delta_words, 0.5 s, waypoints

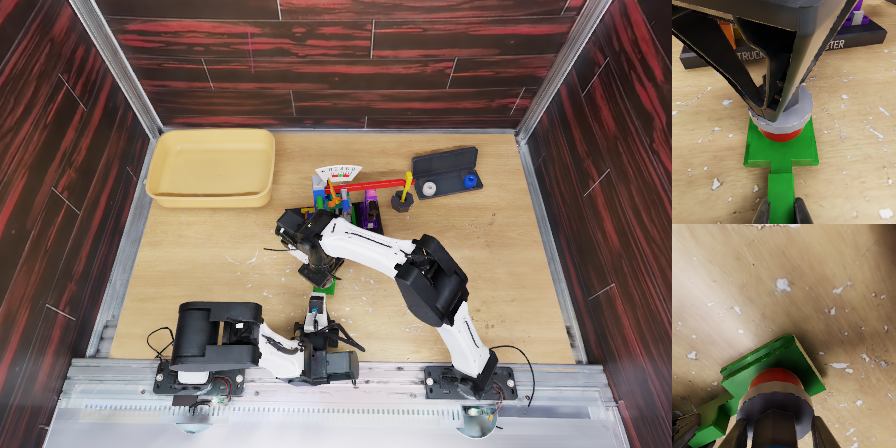R -37 927 374, 2 100 4, 61 -4 79, 36. L -46 958 303, 10 39 92, 99 0 -10, 14. Camera 981, -1 87 49, 100 1 0

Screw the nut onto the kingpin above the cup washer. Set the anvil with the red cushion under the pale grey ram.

R up 3 near 1 ccw 9 close 18 L right 0 ccw 1 close 14
